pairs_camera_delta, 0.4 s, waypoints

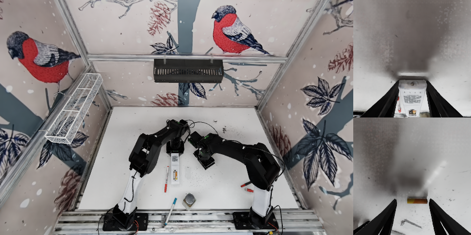R 153 260 907, 6 59 80, 54 66 -53, 61. L -11 224 948, -3 74 67, 100 1 4, 49. Camera 884, 2 -64 -76

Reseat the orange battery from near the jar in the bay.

R: position x=+6 y=+8 z=+1 rotation rx=-1.4 ry=+0.3 rz=-0.4 grip=+1 | L: position x=+8 y=-1 z=+10 rotation rx=+2.1 ry=+2.1 rz=-0.3 grip=-43
